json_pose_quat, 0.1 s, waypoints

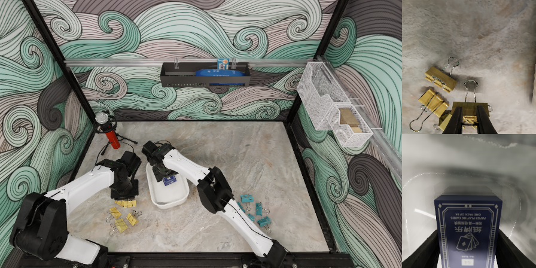R 372 104 24, 24 5 -97, 42 -90 6, 58. L 244 245 69, 9 9 -99, 18 -98 -7, 19. Camera -134 -60 893, 66 0 -75, 0 -100 0
{"right": {"position": [0.372, 0.104, 0.024], "rotation": [0.002, 0.968, 0.220, 0.121], "gripper": 0.058}, "left": {"position": [0.244, 0.245, 0.069], "rotation": [0.041, -0.994, -0.088, -0.050], "gripper": 0.019}}

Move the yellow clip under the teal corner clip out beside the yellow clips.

{"right": {"position": [0.377, 0.111, 0.030], "rotation": [-0.027, 0.967, 0.213, 0.140], "gripper": 0.017}, "left": {"position": [0.248, 0.244, 0.048], "rotation": [0.047, -0.993, -0.090, -0.063], "gripper": 0.000}}
